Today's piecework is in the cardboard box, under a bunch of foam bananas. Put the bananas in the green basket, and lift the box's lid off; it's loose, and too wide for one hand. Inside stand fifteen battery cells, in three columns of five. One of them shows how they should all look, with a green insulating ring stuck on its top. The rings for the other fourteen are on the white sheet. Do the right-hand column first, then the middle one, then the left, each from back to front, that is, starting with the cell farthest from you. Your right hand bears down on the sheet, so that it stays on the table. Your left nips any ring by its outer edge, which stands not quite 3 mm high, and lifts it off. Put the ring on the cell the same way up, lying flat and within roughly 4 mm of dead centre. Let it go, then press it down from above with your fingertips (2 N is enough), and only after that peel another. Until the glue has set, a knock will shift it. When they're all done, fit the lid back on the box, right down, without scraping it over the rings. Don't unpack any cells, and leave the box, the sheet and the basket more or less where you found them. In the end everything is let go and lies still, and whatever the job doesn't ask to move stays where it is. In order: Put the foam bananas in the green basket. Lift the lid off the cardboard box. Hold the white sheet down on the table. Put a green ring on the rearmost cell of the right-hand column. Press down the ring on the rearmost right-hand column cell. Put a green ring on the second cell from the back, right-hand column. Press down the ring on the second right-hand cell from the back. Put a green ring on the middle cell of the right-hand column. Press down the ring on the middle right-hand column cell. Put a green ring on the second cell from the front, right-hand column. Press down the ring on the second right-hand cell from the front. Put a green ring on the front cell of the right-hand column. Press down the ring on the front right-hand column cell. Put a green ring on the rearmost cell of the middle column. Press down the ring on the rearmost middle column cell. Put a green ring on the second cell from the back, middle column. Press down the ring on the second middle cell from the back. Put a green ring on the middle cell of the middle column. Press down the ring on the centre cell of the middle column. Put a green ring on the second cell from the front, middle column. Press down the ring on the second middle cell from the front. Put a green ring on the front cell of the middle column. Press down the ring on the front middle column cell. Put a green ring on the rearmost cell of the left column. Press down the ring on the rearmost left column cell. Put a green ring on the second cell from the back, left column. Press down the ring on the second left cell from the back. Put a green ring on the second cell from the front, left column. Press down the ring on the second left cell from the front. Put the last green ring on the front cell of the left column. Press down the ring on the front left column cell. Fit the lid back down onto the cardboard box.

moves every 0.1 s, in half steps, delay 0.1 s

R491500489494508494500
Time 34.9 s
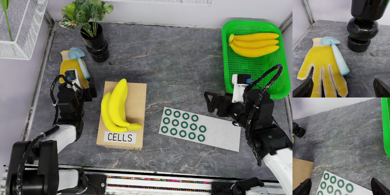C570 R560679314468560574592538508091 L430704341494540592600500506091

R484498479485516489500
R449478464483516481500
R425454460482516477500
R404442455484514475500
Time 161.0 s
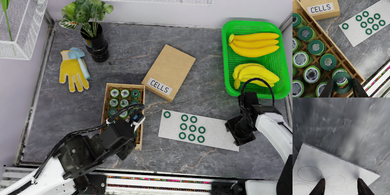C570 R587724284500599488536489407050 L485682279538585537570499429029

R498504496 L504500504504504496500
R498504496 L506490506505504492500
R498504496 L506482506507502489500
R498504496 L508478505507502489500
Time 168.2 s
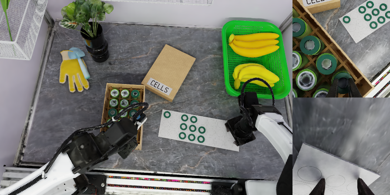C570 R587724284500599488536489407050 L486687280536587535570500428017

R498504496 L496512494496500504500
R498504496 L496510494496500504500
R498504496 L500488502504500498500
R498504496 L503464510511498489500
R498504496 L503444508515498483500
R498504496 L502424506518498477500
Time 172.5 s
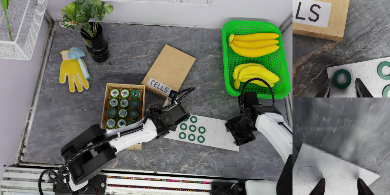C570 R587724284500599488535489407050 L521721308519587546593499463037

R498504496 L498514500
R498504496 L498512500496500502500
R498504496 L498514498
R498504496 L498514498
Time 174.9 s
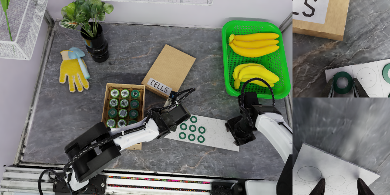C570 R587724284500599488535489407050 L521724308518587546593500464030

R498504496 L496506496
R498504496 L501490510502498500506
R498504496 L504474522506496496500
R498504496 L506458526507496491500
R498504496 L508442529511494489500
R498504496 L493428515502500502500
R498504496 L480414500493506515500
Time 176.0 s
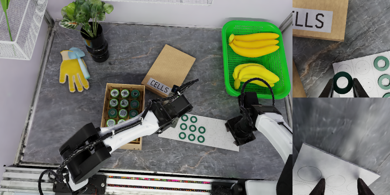C570 R587724284500599488535489407050 L518706309517591538589502454030

R498504496 L423302518521554488500
R498504496 L401330520523556488500
R498504496 L379384521523552490500
R498504496 L371430518521546492500
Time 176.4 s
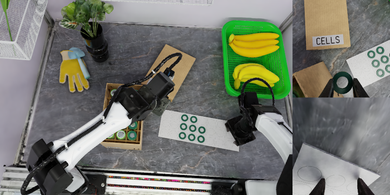C570 R587724284500599488535489407050 L507683314531586541580500440030

R498504496 L378472509516538497500
R498504496 L394484508514532497500
R498504496 L424492508512524497500
R498504496 L442498506508518499500
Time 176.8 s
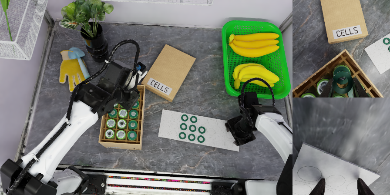C570 R587724284500599488535489407050 L483683318536586537572500431030

R498504496 L468498502506512500500
R498504496 L480498504506508500500
R498504496 L490494501506506500500
R498504496 L494488500508504499500
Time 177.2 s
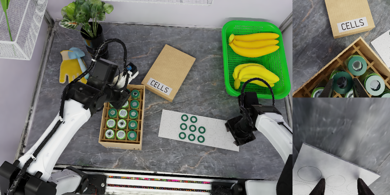C570 R587724284500599488535489407050 L479685319536586535570499429030

R498504496 L496484502508504499500
R498504496 L498482502510502497500
R498504496 L498482502510502497500
R498504496 L498480504510502497500
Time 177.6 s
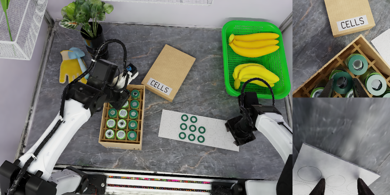C570 R587724284500599488535489407050 L479686318536587534570499429030

R498504494 L498478504510502497500
R498504496 L498476506510502497500
R498504496 L500478504508502497500
R498504494 L500484504
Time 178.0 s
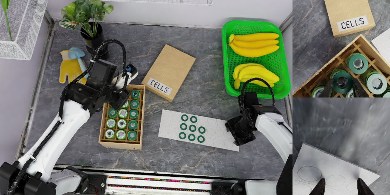C570 R587724284500599488535489407050 L479685318537586536569500428030

R498504496 L500492502
R498504496 L500496502
R498504494 L502496502
R498504494 L502496502
R498504496 L502496502
R498504496 L502496502
R498504496 L502496502
R498504496 L500496502
R498504496 L500496502
R498504496
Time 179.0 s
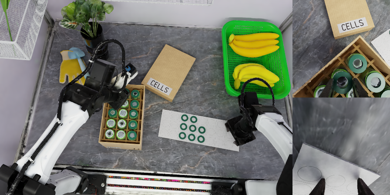C570 R587724284500599488535489407050 L479684319537585537569501428030

R498504496
R498504494
R498504496
R498504496
R498504496 L500506500
R498504494 L500512502496498502500
R498504496 L498518502494498502500
R498504494 L498524504492498503500
R498504494 L498526504492498503500
R498504496 L498526504492498503500
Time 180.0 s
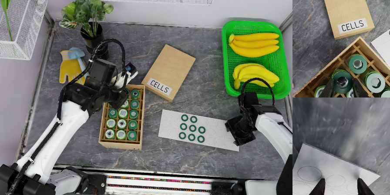C570 R587724284500599488535489407050 L479685319537585536569501428030

R498504496 L498524502492498503500
R498504494 L498524500492498503500
R498504494 L498524500492498503500
R498504494 L498522500494498502500
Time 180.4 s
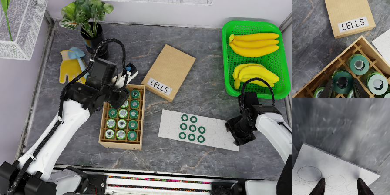C570 R587724284500599488535489407050 L479685319537586535569500428030

R498504494 L498520500494500502500
R498504496 L498520500494498502500
R498504494 L498520500494498502500
R498504494 L498520500494498502500
R498504494 L498518500
R498504494 L498514498
R498504496 L498508498
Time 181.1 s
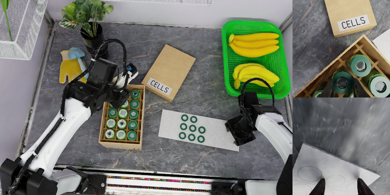C570 R587724284500599488535489407050 L479687319536587534569499428030

R498504496 L498506498
R498504494 L498506498
R498504494 L498506498
R498504494 L498506498
R498504496 L498506498
R498504496 L498504498
R498504496 L498504498
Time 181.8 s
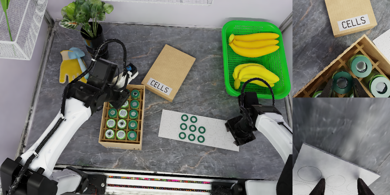C570 R587724284500599488535489407050 L479687319536587534570499428030

R498504494 L498504498
R498504496 L498504498
R498504496 L498504498
R498504494 L498504498
R498504494 L498504498
R498504496 L498504498
R498504496 L498504496
R498504494 L498504496
R498504496 L498504496
R498504494 L500492502502500500500
R498504496 L503480508508500497500
R498504494 L503480508508500497514
R498504496 L503480508508500497507
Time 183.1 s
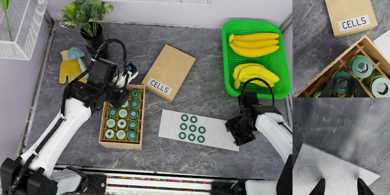C570 R587724284500599488535489407050 L479687320536587534570499428032

R498504494 L502480506506500498500
R498504494 L502480506506500498500
R498504494 L504480506506502496500
R498504494 L504482506506502496500
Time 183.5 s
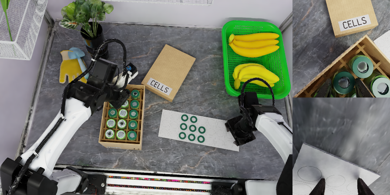C570 R587724284500599488535489407050 L478687320536587535570500429037

R498504496 L504482506506502498500
R498504494 L504452504515502493500
R498504494 L504422504523502490500
R498504496 L504426502521502490500
R498504494 L504450502514502493500
R498504494 L502484500504502498480
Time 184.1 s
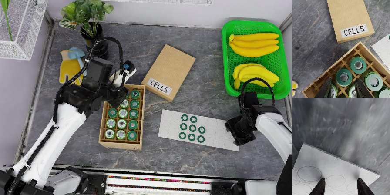C570 R587724284500599488535489407050 L478679320539582542570504429037

R498504496 L502504500498502500480
R498504494 L502504500498502500489
R498504496 L502504500
R498504494 L504504500
